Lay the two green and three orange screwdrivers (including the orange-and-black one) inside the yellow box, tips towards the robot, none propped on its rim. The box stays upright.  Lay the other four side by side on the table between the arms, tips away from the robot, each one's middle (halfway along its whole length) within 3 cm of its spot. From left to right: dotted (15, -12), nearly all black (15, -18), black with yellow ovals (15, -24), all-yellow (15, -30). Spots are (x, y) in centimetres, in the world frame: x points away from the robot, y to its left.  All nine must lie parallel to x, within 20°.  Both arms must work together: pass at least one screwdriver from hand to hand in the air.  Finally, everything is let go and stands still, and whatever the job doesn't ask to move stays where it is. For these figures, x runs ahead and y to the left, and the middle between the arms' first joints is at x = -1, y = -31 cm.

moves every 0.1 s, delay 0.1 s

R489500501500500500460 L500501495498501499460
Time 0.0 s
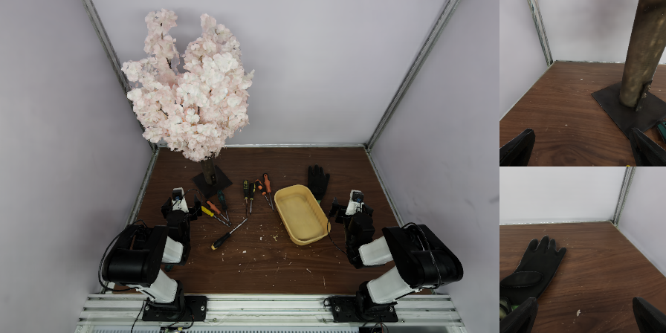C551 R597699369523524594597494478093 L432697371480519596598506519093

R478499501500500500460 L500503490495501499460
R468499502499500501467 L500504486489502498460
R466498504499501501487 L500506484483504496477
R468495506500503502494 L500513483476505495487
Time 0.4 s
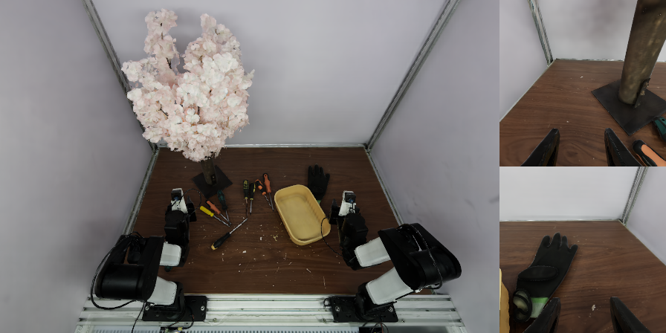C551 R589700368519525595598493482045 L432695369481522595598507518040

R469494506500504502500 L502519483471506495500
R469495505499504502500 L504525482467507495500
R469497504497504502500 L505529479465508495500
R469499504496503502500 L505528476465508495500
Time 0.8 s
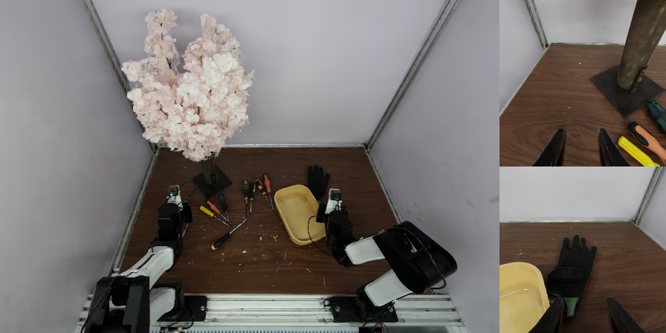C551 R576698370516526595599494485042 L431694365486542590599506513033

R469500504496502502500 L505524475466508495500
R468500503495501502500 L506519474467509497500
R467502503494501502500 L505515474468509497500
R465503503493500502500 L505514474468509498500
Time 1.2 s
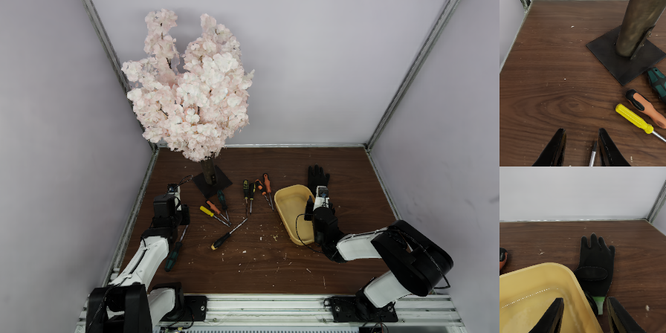C551 R564697371513529595599496488042 L431698361493567574600505506033

R465504503493499502500 L504516473468509498500
R465505502492498502500 L504514472469509499500
R465504502492498502500 L504512472469509500500
R464503502491497502500 L503510472470509500500
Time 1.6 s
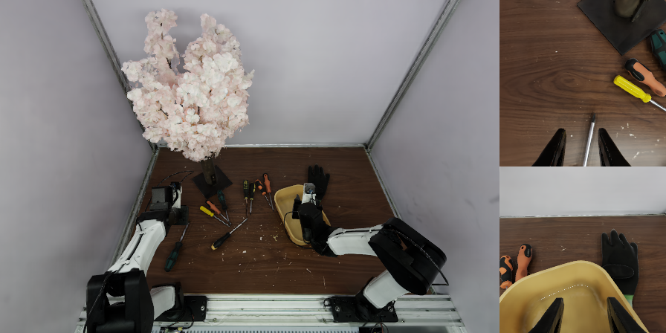C551 R551697372507535593600499493042 L431701355498585552600504498033

R463503502491496502500 L503508472470508500500
R462504502490495502500 L502508471470508501500
R461506501489494502500 L502507471470508502500
R459506500488493502500 L501506470470509503500
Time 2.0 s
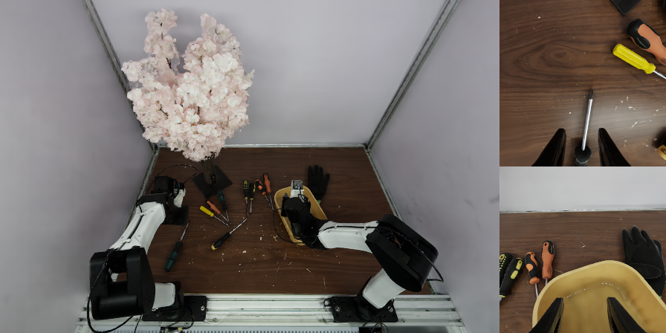C551 R539696374501541591600501498042 L432703350500596527599502490033

R458506500488493502500 L500505470470508503500
R458506500488492502500 L500504470470509504500
R458507499488492501500 L500503470470509505500
R458507498488492501500 L499503471472509505500
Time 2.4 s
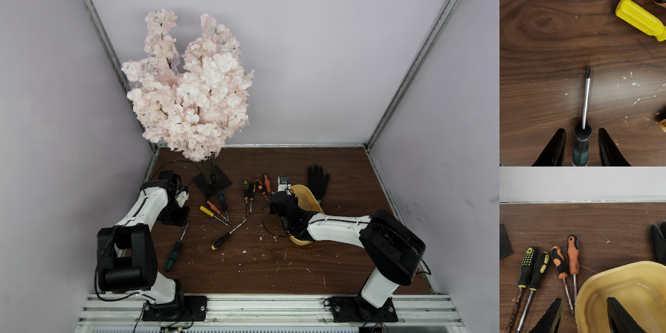C551 R526696375493550586600505505042 L432705346499600502599501483033

R457506498488491501500 L499501472473508505500
R457505498488491501500 L498501475479506504500
R458505498489491501500 L499502479485505503500
R458505497489492501500 L499500483490504502500
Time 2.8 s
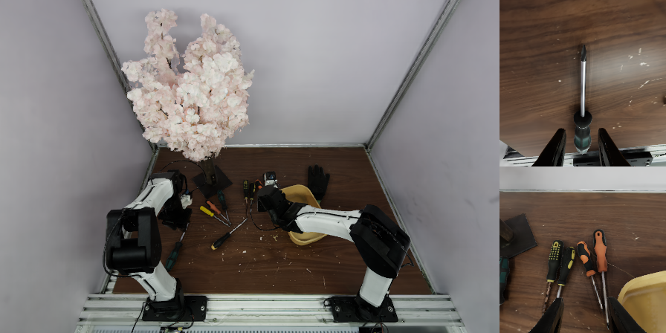C551 R513696376485558580599508513042 L432707341496598482597500477033

R457506497489492500500 L499499486492503502500
R457505497489492500500 L500499487493502502500
R458505497490492499500 L500499488493502501500
R459505496490493499500 L500499488493502501500
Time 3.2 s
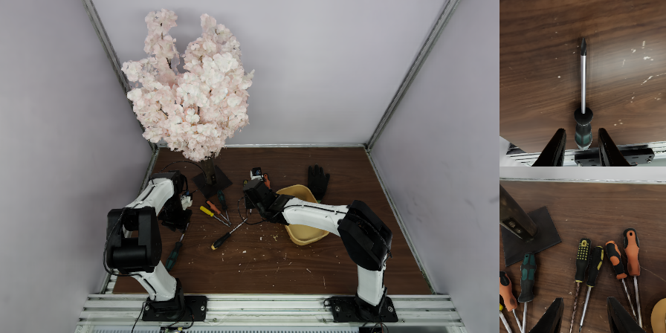C551 R500695377478564574597511520042 L431707340494598481597501476033

R459506496491493499500 L500499488493502501500
R461507496491494499500 L500499490494502501500
R463508495492495498500 L500499494496501500500
R466509495492495498500 L500499497
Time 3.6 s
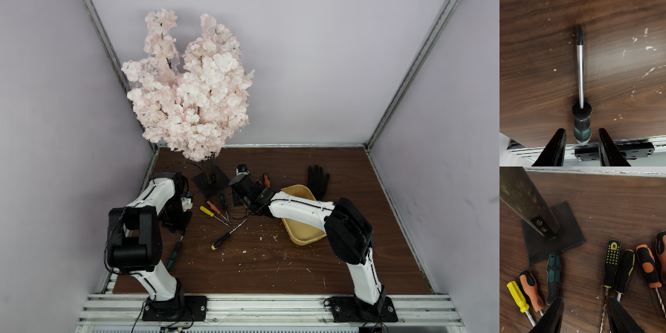C551 R487695378472568568596513526042 L432707338493597476597500475033

R469510495493495498500
R473512495493496498500
R476514496494497498500 L500499502
R479516496495497498500 L500500502
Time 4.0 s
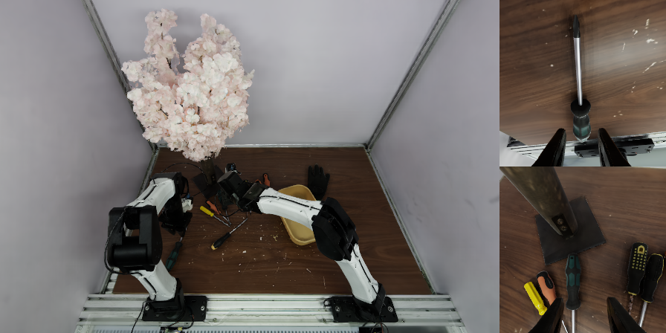C551 R477697378469571563594514530042 L432707337493596474597500474033

R482517495495497498500 L500500502
R486518495496498498500 L500500502
R489517496497499499500 L500500502
R492513496
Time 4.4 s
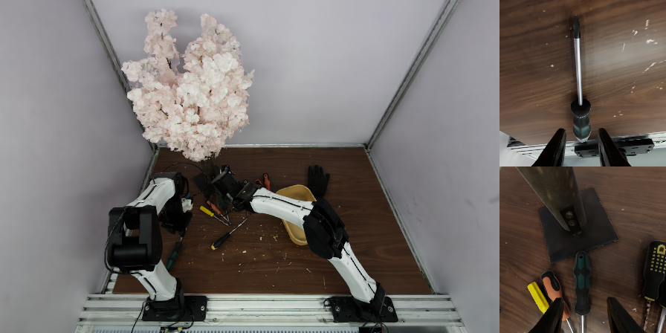C551 R473701378469574560594514531042 L432707337493596474597500474033

R493511496
R494510497
R494511497
R494514498
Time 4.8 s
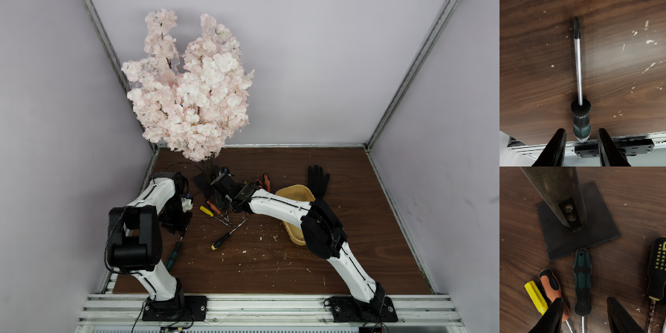C551 R472703378469575559594514531042 L432707337493596474597500474033

R495517497
R496518497
R496517496
R495513497
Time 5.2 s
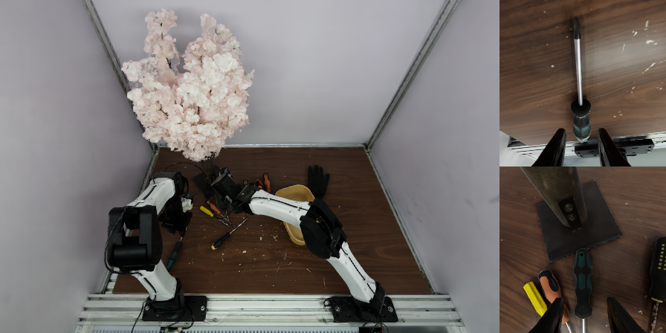C551 R472704378469575559594514531042 L432707337493596474597500474033

R495511497
R496511497
R496511497
R496510497
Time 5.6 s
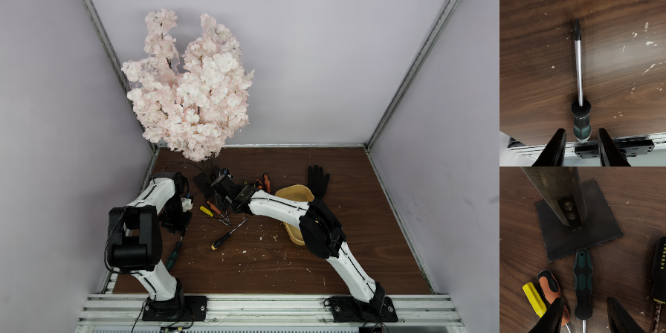C551 R472705378469575559594514531042 L432707337493597475597500474033

R498506497
R499502499
hold
R500498501
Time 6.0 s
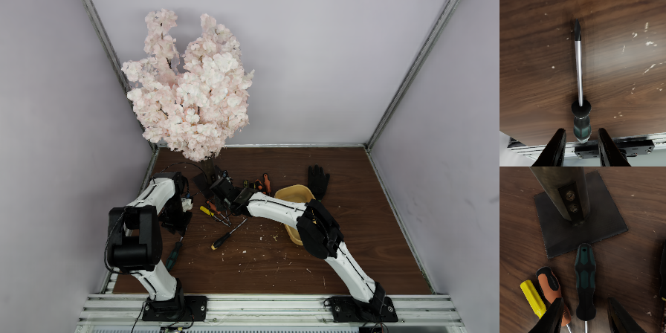C551 R471708377469575558594514531042 L432707337493597475597500474033

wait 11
R498498504500500500509 L499505504
R496496508500500500509 L497510507
R495495511500500500505 L498515507500499500500
R495496512 L499517505501498500500
R497499510 L499517503
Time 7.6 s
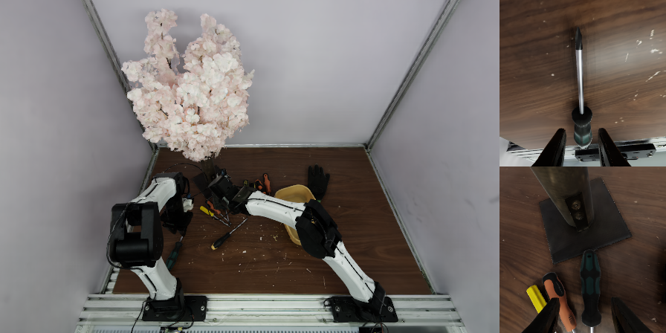C551 R468706379468574559594516532050 L432710339493596474597500474033

R498501510 L499518499
R501510507 L499519497
R503517505 L499518496
R504523502499499497500 L499516496
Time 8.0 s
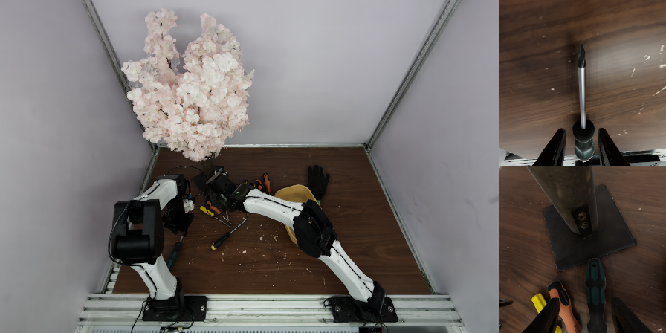C551 R466706381467574559593516532050 L431714340493597475597500475033

R504527502 L499515496
R504528502 L499514496
R503527503 L499514496
R502522503 L499511495
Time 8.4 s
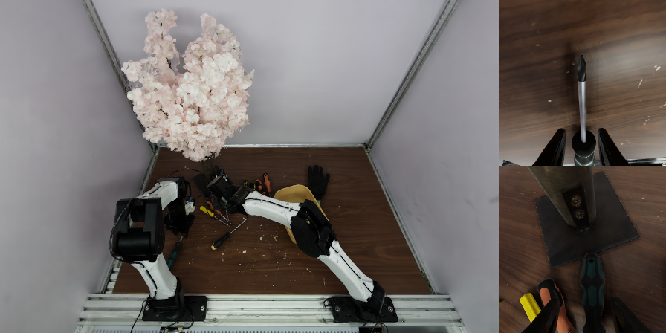C551 R467711380468575558594515531050 L431718340494597476597500475033

R501518504 L499508495
R501514504 L499505495
R502514504 L499504494
R503515503 L499504493
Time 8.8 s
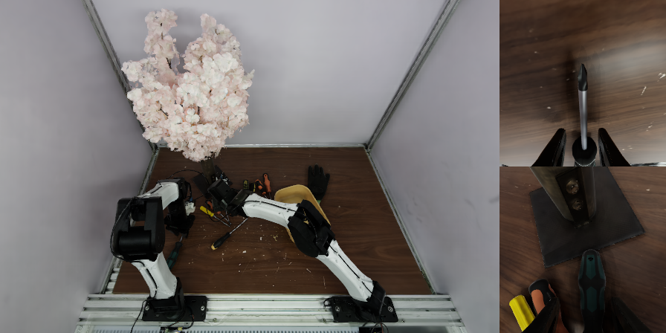C551 R467715380468575558594516532050 L431719341493597476597500475033

R503515503 L499504493
R503516503 L500503494
R503517503 L500502497
R504515503
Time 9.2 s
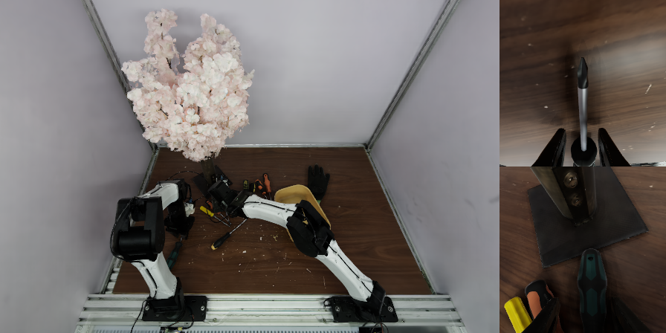C551 R467717381468574558594516532050 L431720339494597475597500475033

R504512502
R504510502
R504508503
R504509503
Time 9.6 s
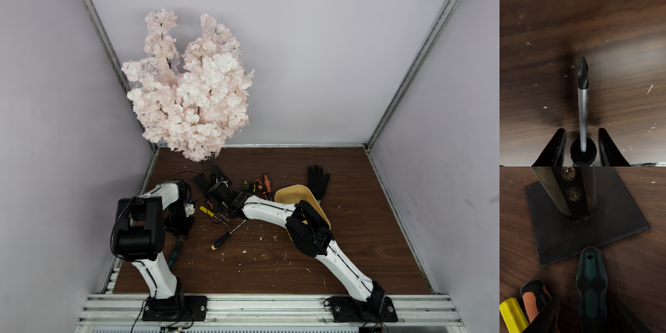C551 R467718380468575558594516532050 L431720339494597475597500476033

R504509502
R504508502
R503506501
R501503500
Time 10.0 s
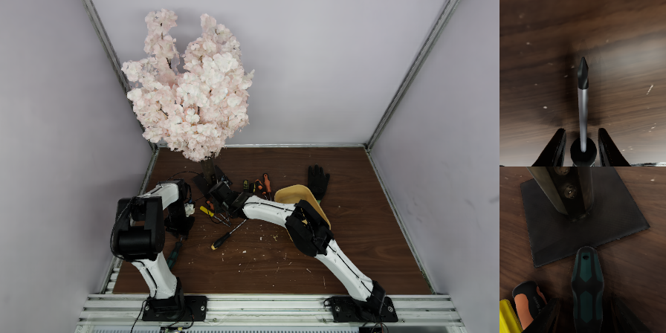C551 R468720381468575558594515532050 L431720339494597475597500476033

hold
hold
hold
R499499500500500500462
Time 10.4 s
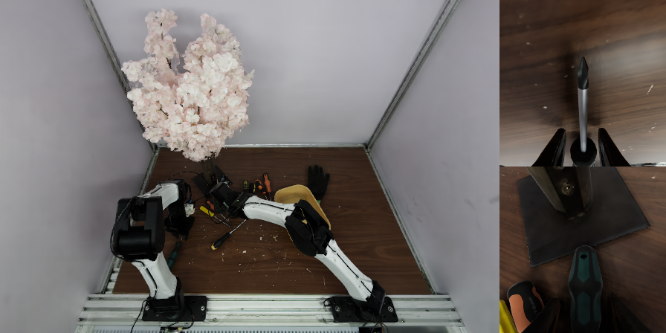C551 R468721381469575558594514532050 L431720339494597475597500476033

R499499500500500500462
R499499500500500500480
R500499500500500500486
R500499500500500500486
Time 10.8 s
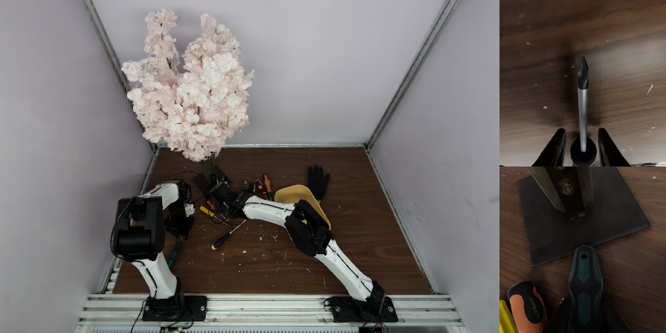C551 R468721381468575558594514532028 L431720339494597475597500476033

R500499500500500500486
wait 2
R500487500
R500475500
R506462499
R510450499
R519445499502501502490
R527441500503502503490
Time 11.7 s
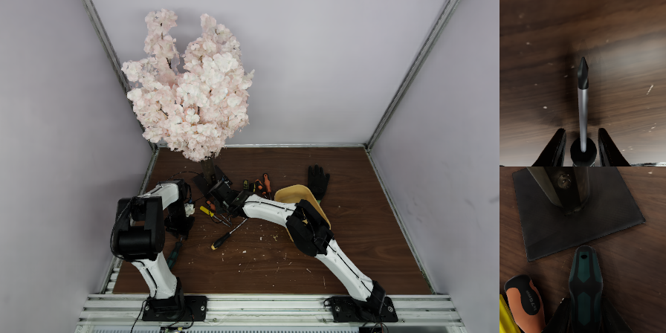C551 R470719380471578556594512532028 L431720339494597475597500476033

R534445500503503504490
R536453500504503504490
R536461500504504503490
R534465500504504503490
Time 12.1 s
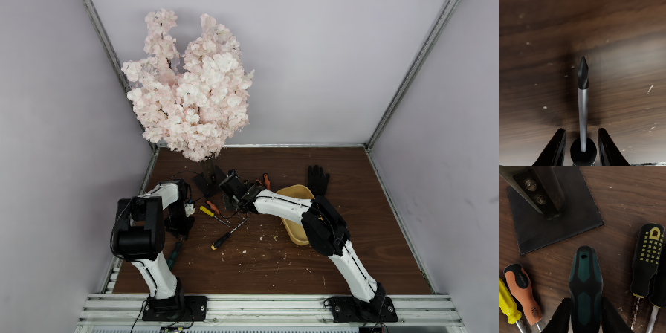C551 R482710379474579556595510529022 L431720339494597475597500476033

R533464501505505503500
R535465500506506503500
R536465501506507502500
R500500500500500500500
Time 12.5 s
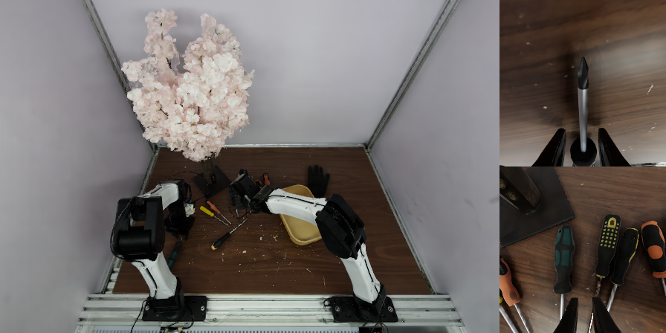C551 R493707377478579557596509525013 L431720339494597475597500476032

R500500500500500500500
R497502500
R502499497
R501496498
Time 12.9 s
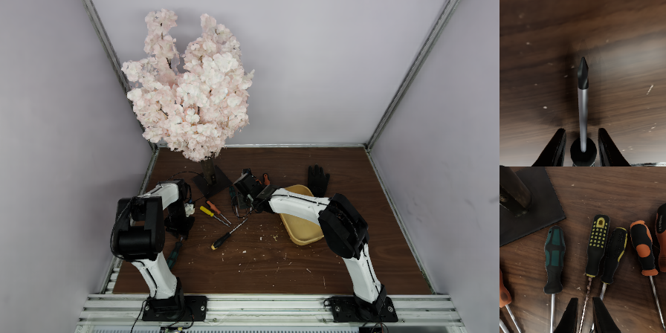C551 R495707378479579557597509524013 L431720339494597475597500476032

R501496498
R494495503500500500538
R486494507500500500538
R480493512500500499520
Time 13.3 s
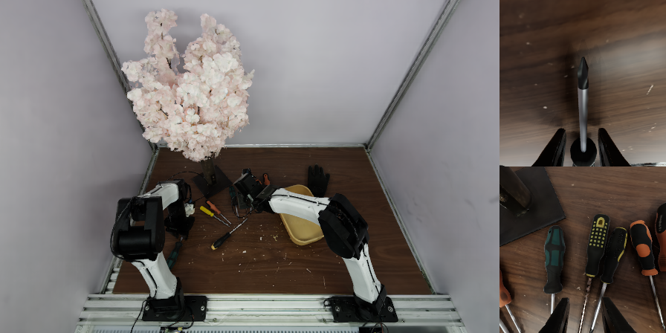C551 R495707378479579557597508524040 L431720339494597475597500476032

R477495514500500498500
R480499510499500495500
R483501506498500493500
R486502504498500492500
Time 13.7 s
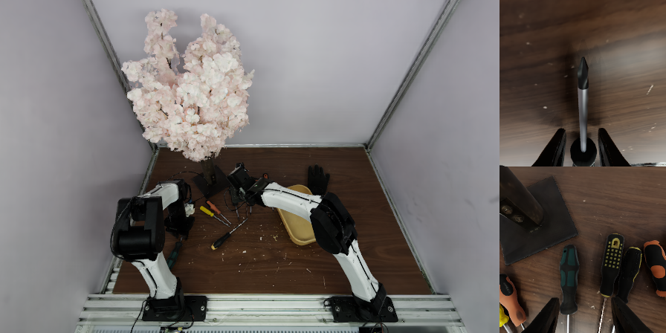C551 R487705384479579557597509524050 L431720339494597475597500476032

R489501503498500492500
R493502503499500492500
R494502503499500492500
R495503502499500492500
